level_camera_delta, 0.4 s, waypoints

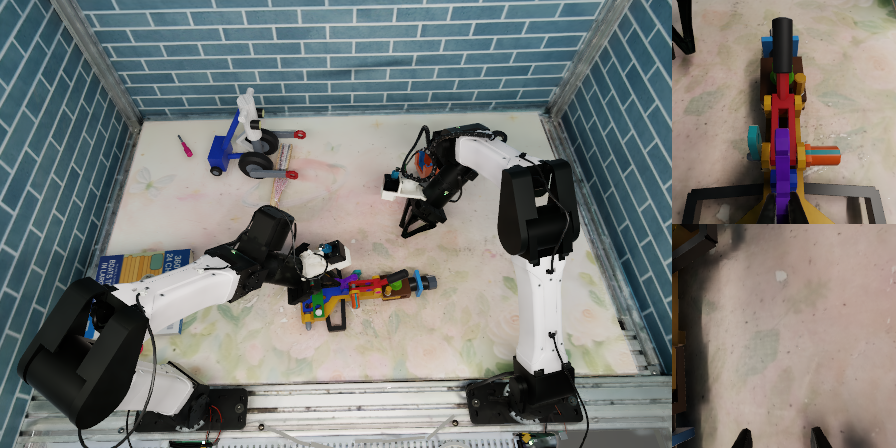R 144 798 463, -55 76 -34, 1 42 91, 33. L -13 751 317, 77 63 7, 10 -1 -99, 8. Camera 833, -1 86 51, 100 1 0

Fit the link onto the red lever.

R554494544511520491501 L503498500499500523492
